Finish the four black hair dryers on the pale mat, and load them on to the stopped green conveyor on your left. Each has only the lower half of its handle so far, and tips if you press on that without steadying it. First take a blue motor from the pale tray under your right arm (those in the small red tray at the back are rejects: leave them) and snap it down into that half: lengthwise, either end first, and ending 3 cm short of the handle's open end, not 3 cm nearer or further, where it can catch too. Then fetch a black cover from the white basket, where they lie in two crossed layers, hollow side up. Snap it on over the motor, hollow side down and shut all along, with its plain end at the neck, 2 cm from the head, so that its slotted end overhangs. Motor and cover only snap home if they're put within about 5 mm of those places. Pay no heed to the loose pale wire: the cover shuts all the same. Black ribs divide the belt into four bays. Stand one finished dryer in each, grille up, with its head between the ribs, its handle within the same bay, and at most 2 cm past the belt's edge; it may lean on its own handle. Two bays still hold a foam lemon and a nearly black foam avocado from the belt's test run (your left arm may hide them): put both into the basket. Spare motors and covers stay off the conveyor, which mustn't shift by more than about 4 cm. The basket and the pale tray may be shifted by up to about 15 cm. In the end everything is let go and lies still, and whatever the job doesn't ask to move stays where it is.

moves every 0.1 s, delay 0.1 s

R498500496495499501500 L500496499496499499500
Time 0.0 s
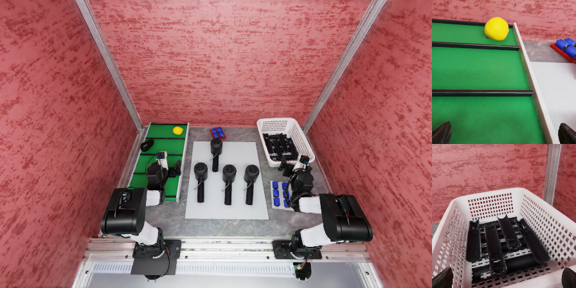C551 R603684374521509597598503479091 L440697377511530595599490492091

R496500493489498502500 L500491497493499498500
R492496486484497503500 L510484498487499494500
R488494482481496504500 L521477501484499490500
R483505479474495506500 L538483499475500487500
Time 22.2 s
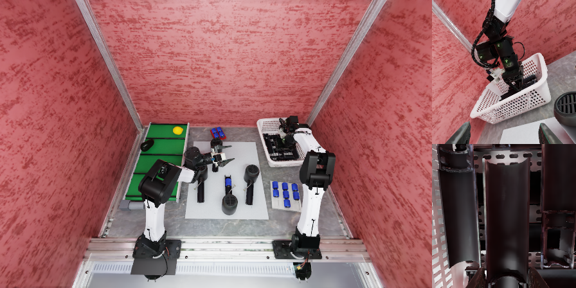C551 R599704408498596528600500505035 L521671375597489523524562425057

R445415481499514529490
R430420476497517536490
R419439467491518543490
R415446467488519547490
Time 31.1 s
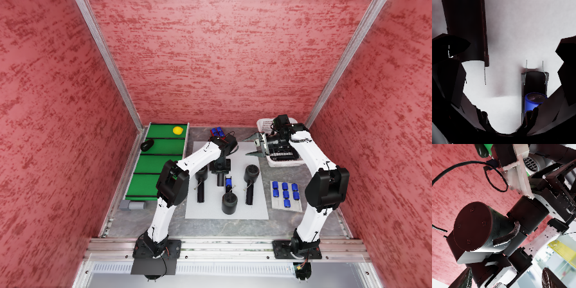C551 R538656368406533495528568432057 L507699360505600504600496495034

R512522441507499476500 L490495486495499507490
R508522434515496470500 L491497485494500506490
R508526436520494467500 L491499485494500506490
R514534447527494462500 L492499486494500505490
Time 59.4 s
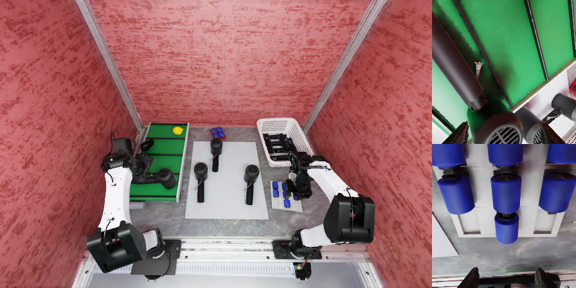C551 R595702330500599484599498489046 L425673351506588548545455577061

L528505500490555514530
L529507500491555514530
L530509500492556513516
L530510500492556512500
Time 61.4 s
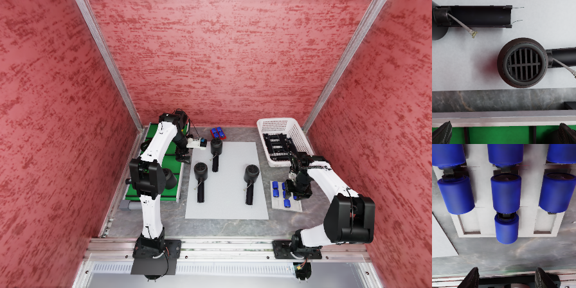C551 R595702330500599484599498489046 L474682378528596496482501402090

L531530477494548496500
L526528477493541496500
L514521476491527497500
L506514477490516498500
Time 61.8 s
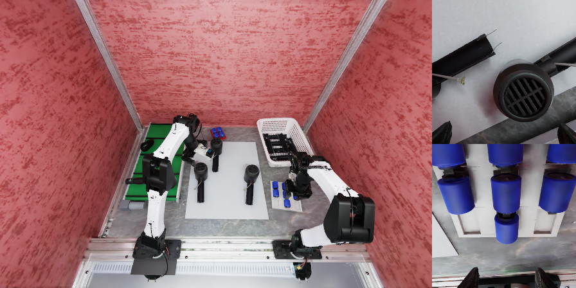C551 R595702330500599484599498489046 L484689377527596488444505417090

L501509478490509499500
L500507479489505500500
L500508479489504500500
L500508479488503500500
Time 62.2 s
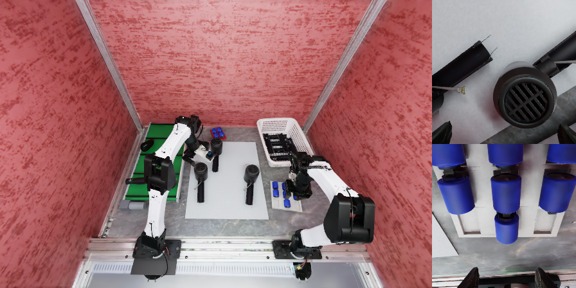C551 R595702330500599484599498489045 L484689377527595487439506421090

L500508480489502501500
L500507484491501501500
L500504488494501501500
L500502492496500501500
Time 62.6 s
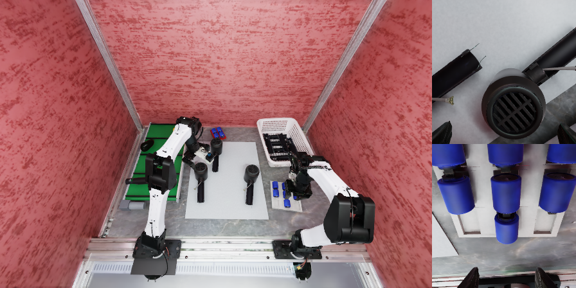C551 R595702330500599484599498489045 L484691373526594479438500422090

L499502495
L499502498
L499502499
hold
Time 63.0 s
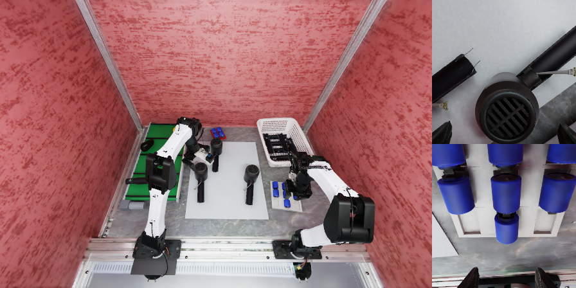C551 R595702330500599484599498489045 L484691372526594477438498422090

hold
hold
hold
R501510502501500500500 L503508503503498499500
R502521505502499500500 L506517504506497498500
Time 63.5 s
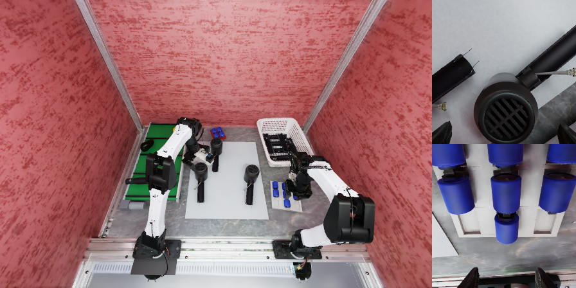C551 R595702330500599484599498489045 L484692371526594476438497422090

R502527504 L507526503506497498500
R502529505 L509522506508498497500
R501527506 L508513509509498497500
R501525506 L506511508508499498500
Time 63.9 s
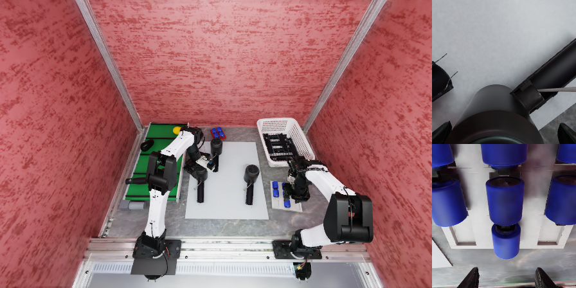C551 R595709329500599484599498489045 L485705368525593472439492421090

R501521505500499500500 L505502509508499498500
R501518504 L504494510508500498500
R501513503 L503489510508500498500
R501508502 L502487509507500498500
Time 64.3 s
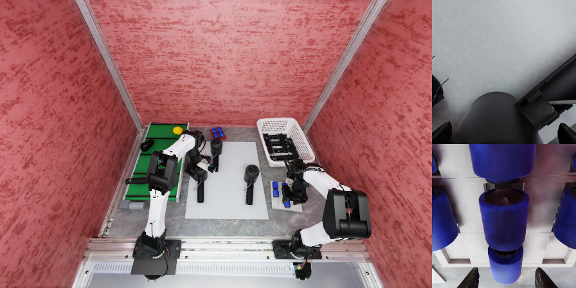C551 R595714329500599484599498489045 L485709368525593473440493421090

R501505503 L502487508506500498500
R500504502 L501487507506500498500
R500504501 L501488507506500498500
R500503500 L501489506505500499500
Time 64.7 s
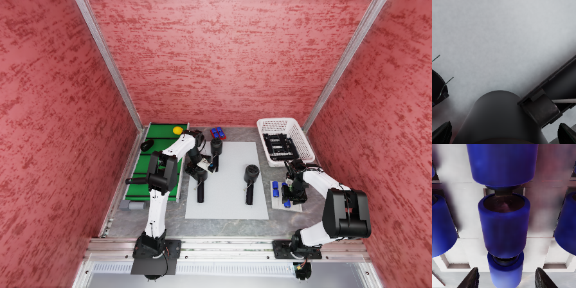C551 R595715330500599485599498489045 L486708369526594476440496420090

R500503500499499500460 L500494503503500499460
R500502500499499500460 L499500501500500500460
R501501500499499500473 L499503499499500500460
R501501500499499500473 L498502497498500501460
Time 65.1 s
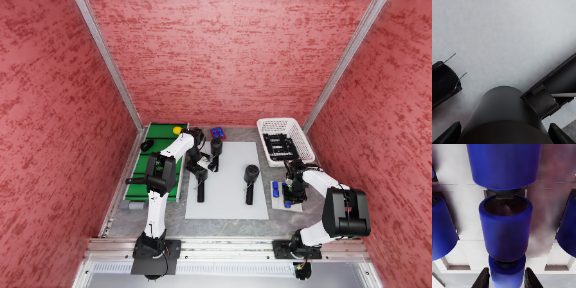C551 R595716330500599485599498490027 L486706370527594479440499420074

R501501500499499500473 L498493497498499501460
L498483498
L497477499498494504490
L497472501499489506490
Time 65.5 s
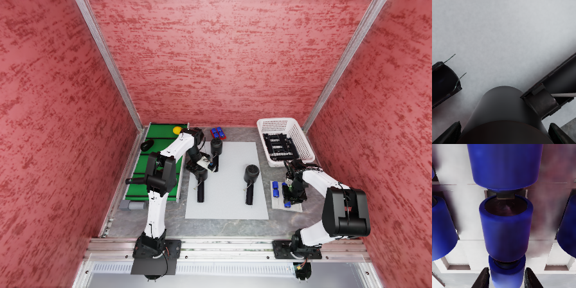C551 R595716330500599484600498490027 L486703370527594479440499420074

L500481493497476512490
L505488484495466517490
L509490478495457520490
L510490476496451520490
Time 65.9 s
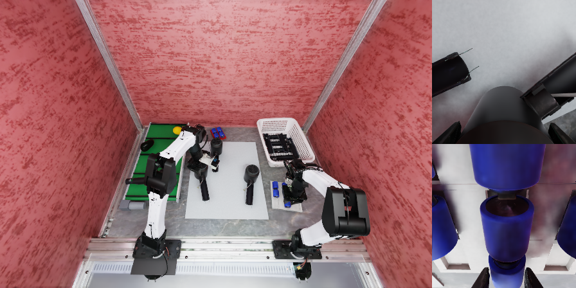C551 R595716330500599484600498491027 L487700369521596482458492410074

L508491479500447520490
L505492483503444519490
L505492486506443517490
L505492488508442515490
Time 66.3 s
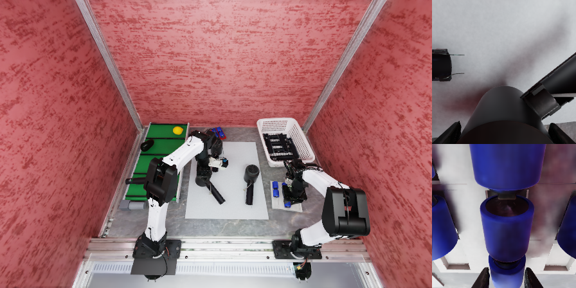C551 R595716330500599484600498491027 L491697359508599488511487401074

R500500498499501500490 L505493489511441513490
R500499495498501500490 L504494490513441512490
R500485495498502500490 L504494491515441509490
R500471495498504500490 L503494492517441507490
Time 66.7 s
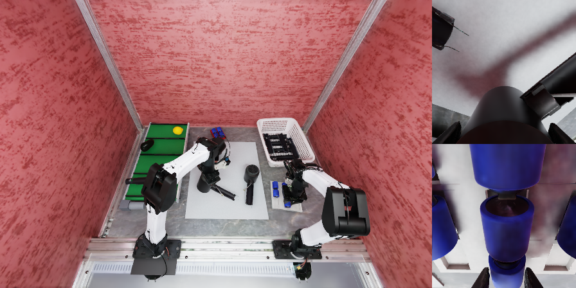C551 R595716330500599484600498491027 L493696352500600496554497416074

R492453492499507500490 L503495493519441504490
R484441491503510500490 L503496495521441501490
R469436498504513500490 L503497496522441498490
R457438505502516500490 L503498497524442496490
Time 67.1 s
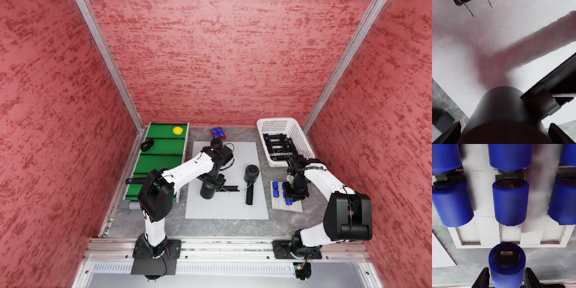C551 R591702330501599486599497488027 L495696343493599509592510461074

R447447518500518502490 L503499498524444494490
R443455525499520503490 L503501498525446492490
R439466527498521503490 L502504500522454491490
R436471528499521503490 L500507501520462492490
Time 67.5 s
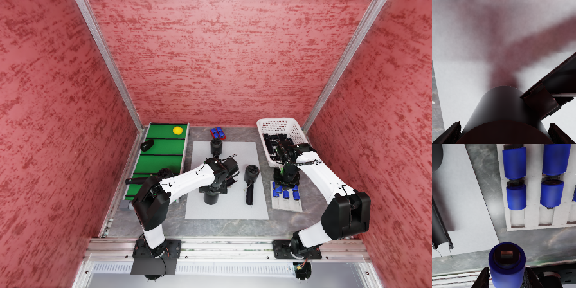C551 R574688341499599489598499478027 L497698336490597521599509509074

R432479526499520504490 L499509507515474495490
R430483526499519504490 L499510511512484498490
R429492523498518504490 L500507513510490499490
R427497522498517504490 L500506513509494501490
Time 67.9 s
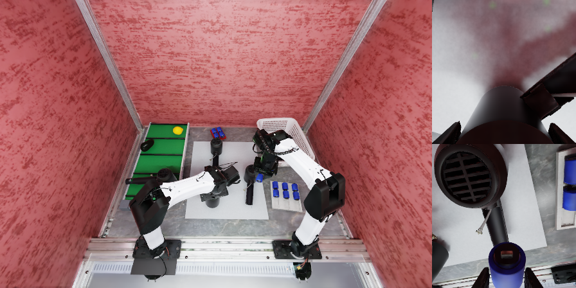C551 R551685352495599490594501467027 L497702334489596526596503529074

R427507521499516505490 L499507511507497502490
R426512522500514506490 L498509511506498502490
R430522523500512506490 L497511509506499503490
R433528525501510506490 L497512509505499503490
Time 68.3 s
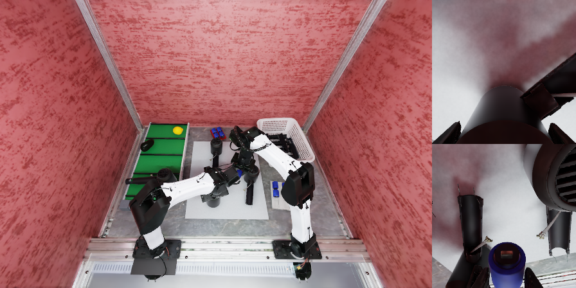C551 R530691358492599489592503460027 L497704334490596527595501531074

R454529517500509504490 L497510509505499503490
R473527508499507502490 L498508509505499503490
R489511503499506502490 L497508509505499504490
R494499502500505502490 L496508508505499504490
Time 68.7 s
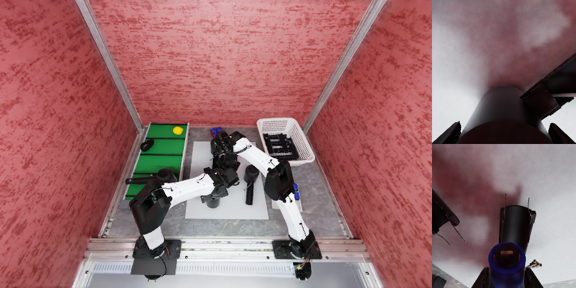C551 R517703363491599488589503455027 L497705334490596527595501531074

R495496501500504502490 L496508508505499504490
R496495500500503502490 L496508508505499504490
R496495500500503502490 L496508508504499504490
R496495500500502502490 L496508509504498503490
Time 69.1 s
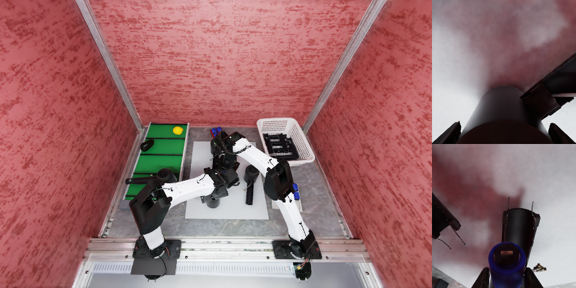C551 R517704363491599487589503454027 L497705334490595528595501531074

R496495500 L496507508504498503490
R497495501 L497507507503499503490
R497495501 L497507508503499503490
R498496501 L497507508503499503490
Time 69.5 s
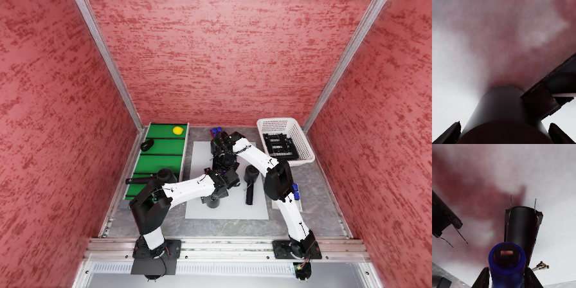C551 R516703363489599487588504453027 L497705334490595529595501530074

L497507508503499503490
L497507508503499503490
L497507508503499503490
L497507508503499503490
L497507508503499503490
L497507508503499503490
L497507508503499503490
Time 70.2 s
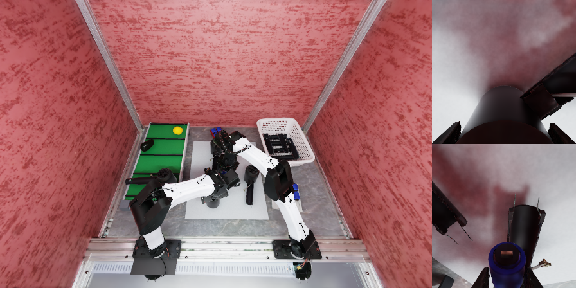C551 R516702363489599488588504452027 L497705334490595529595501530074

R502500496500501501490 L497507508503499503490
R502500493 L497507508503499503490
R504501490500503501490 L497507508503499503490
R503495490501504503490 L497507507503499503490
R501490493503504504490 L497507508503499503490
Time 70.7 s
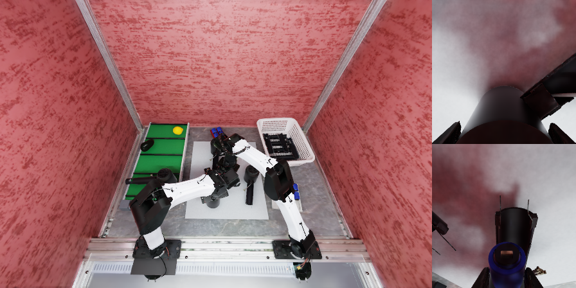C551 R517706360491598484587500451027 L497705334490595529595501530074

R499490495504503505490 L497507508503499503490
R498498498504502504490 L497507508503499502490
R498506499503501503490 L497507508503499502490
R498511501503501503490 L497507508503499503490
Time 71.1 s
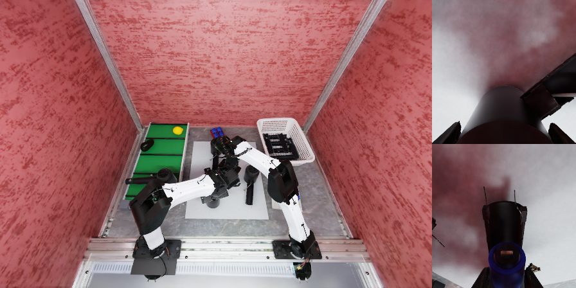C551 R518708358489598485586501449027 L497705334490595529595501530074

R498513502502501503490 L497507508503499503490
R501516499500501501490 L497507508503498503490
R503520497 L497507508503498503490
R503519497 L497507508503498503490
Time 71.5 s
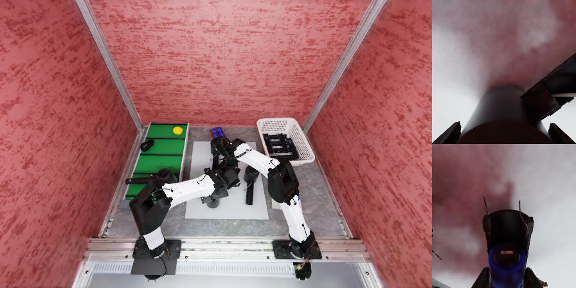C551 R517710359487598487585504448027 L497705334490595529595501531074

R503516497 L497507508503499503490
R503513497 L497507507502499503490
R503513497 L497507507502499502490
R503513497 L497507507502499503490
R503512497 L497507507502499503490
R503512497 L497507507502499503490
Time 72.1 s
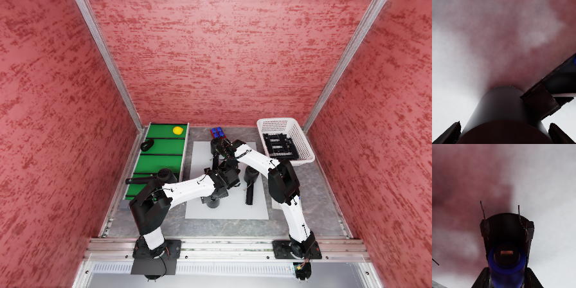C551 R517711359487598487585505448027 L497705334490595529595501530074

R503511497 L497507507502499503490
R503511496 L497507507502499503490
R504511496 L496507507502498503490
R504502496498499498518 L498500506503498502518
R504493496498499498518 L500493505503498502518
R503481496499499499516 L501491503503499501516
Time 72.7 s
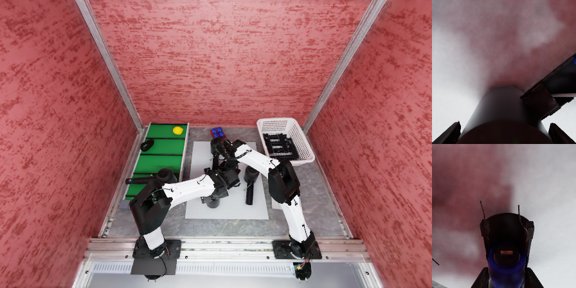C551 R518711358487598487585504448043 L497705335489594531595500531090

R503469497 L501488498
R505456503502496502500 L499488497500500501500
R509448507503493504500 L497489495499500502500
R528443517506490508500 L497479494499500503500
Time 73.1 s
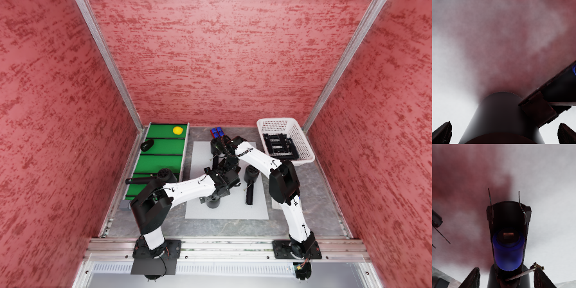C551 R517702359486598488587506451044 L496705335488594532595501532090

R546442525509489510500 L497469492499500503500
R563444535512489511500 L500455492499500501500
R566442542516487512500 L501447491
R562451546519485512500 L509443491499499493500
